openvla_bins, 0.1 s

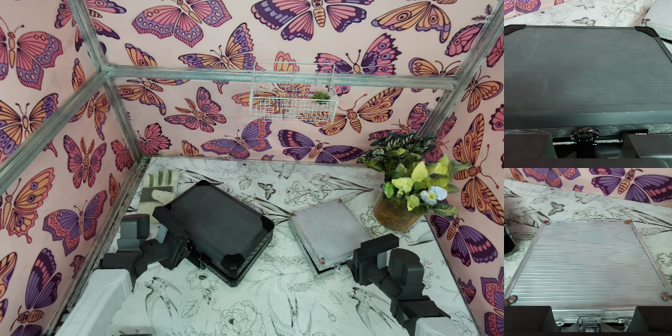R 296 280 779, -28 -26 92, 95 -21 23, 22. L -199 244 765, 49 1 87, 78 44 -45, 19. Camera 822, 2 -69 -72

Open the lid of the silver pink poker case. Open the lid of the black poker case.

128 125 127 129 128 128 0 128 126 127 129 128 127 0
